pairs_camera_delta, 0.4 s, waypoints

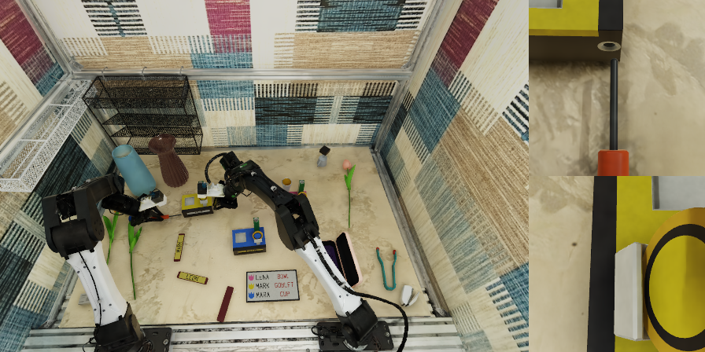R -179 111 1003, -61 57 55, -16 -77 61, 13. L -382 150 986, 63 41 66, 17 76 -63, 13. Camera 887, -1 -62 -78

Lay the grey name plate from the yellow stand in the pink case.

R: position x=+1 y=+5 z=+3 rotation rx=-0.8 ry=+0.7 rz=-0.7 grip=+1 | L: position x=+0 y=-4 z=+0 rotation rx=+0.9 ry=+0.0 rz=+0.4 grip=-13
